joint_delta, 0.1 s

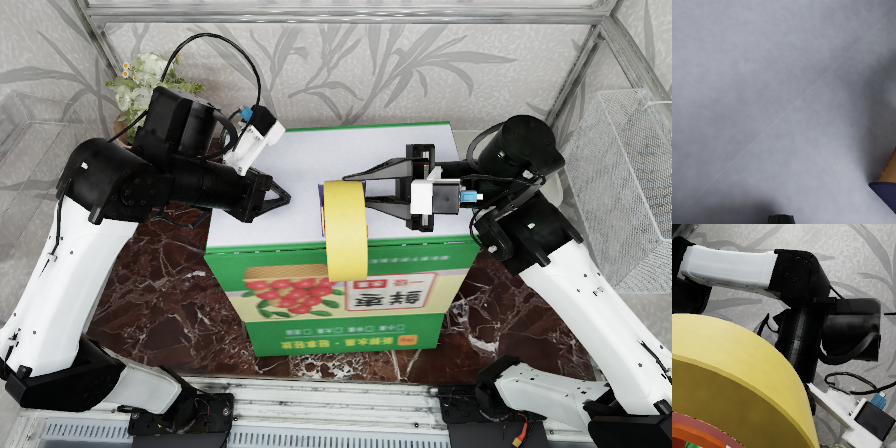R joints 30 63 74 2 -65 -33, 159 -39 500, -9 99 10, 71 -1 71, 24. L joints -36 84 116 -79 22 -8, 230 64 400, 31 -68 -67, -66 -66 36, 0. Camera -143 -19 878, 56 1 -83, -3 -100 -3

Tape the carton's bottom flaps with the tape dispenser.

R552445470399534486484 L502514489460529519500
